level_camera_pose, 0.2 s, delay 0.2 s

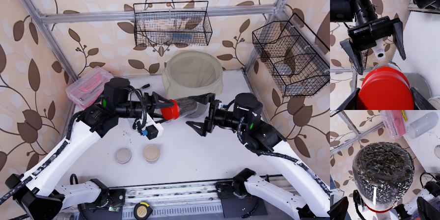R 83 527 351, -89 21 41, -4 86 -52, 92. L 0 510 340, 94 31 14, -26 92 -28, 63. Camera 871, -2 83 56, 100 2 0
R521632338411521541496586448092 L500627335594531514474592472063

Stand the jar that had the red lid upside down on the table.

R511635344413522544496585448093 L500627335594531515474592472023
